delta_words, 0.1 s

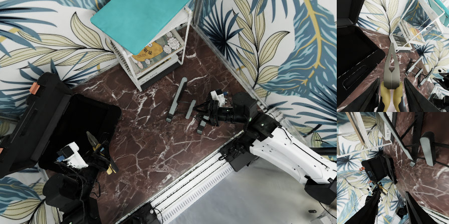R 136 633 165, -87 46 19, 39 87 -31, 55. L -238 597 25, 11 46 88, 80 -56 20, 47. Camera 814, 2 97 25, 100 -2 0

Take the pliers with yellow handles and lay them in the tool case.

R right 38 down 25 away 3 tipnear 9 cw 11 tipright 12 close 6 L left 25 down 5 near 14 tipnear 7 tipleft 13 close 43
